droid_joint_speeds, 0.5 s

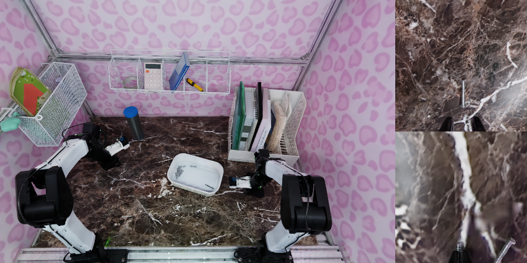R joints -3 94 48 -45 -13 -88, 253 -280 16, 0 23 -97, 100 -8 -2, 3. L joints 7 99 72 -50 16 52, 361 304 94, 23 -26 -94, -73 -69 1, 19. Camera -107 -46 876, 64 -1 -77, -1 -100 1

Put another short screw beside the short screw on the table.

[0.02, -0.07, 0.07, -0.13, 0.01, 0.01, 0.80, 0.00, 0.00, 0.00, 0.00, 0.00, 0.00, 0.79]
